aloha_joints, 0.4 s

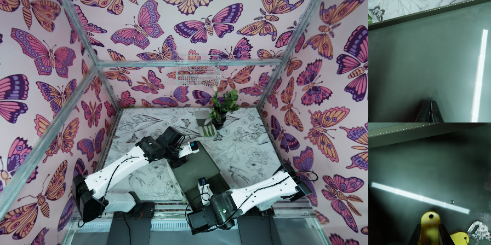R joints 107 86 77 -81 20 90, -19 -44 175, 31 9 -95, 29 -96 0, 21. L joints -48 72 69 -55 17 26, 174 38 223, 12 -58 -81, -98 -21 0, 0. Camera -153 47 902, 64 0 -77, -1 -100 -1
[-0.836, 1.260, 1.205, -0.955, 0.293, 0.451, 0.00, 1.867, 1.509, 1.342, -1.415, 0.347, 1.579, 0.22]

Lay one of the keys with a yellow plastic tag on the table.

[-0.841, 1.267, 1.204, -0.971, 0.276, 0.445, 0.00, 1.872, 1.506, 1.340, -1.414, 0.365, 1.585, 0.19]
